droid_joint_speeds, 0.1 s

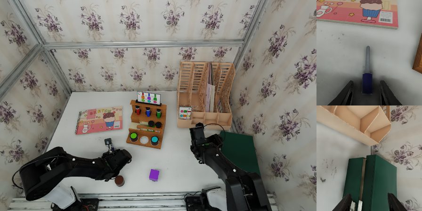R joints 10 71 31 -18 51 -19, 272 -384 105, 48 -70 -52, -1 -60 80, 51. L joints -52 93 27 3 -50 -56, 268 175 19, 79 26 -56, 30 -95 -2, 39. Camera -127 -76 873, 65 -1 -76, -2 -100 0

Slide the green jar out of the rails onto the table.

[0.00, 0.00, 0.00, 0.00, 0.00, 0.00, 0.42, -0.34, -0.22, 0.13, -1.11, -0.10, -0.62, 0.56]
